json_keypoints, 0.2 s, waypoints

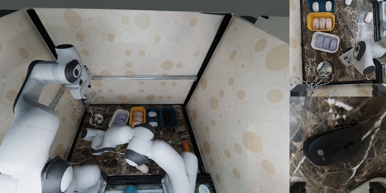R 330 251 72, 23 -35 -91, 87 49 3, 76. L 420 280 598, 0 0 -100, -100 4 0, 78. Camera -91 -49 1128, 66 -4 -75, -3 -100 3
{"right": {"points": [302.2, 292.7, 181.0, 288.3, 227.1, 70.5, 371.9, 274.4, 73.7]}, "left": {"points": [419.7, 280.3, 718.3, 370.7, 282.1, 598.3, 468.6, 277.8, 598.4]}}

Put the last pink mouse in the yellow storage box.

{"right": {"points": [308.9, 287.9, 195.6, 271.7, 238.5, 81.8, 365.8, 264.5, 81.6]}, "left": {"points": [419.9, 280.3, 718.2, 371.0, 281.9, 598.2, 468.9, 277.7, 598.2]}}
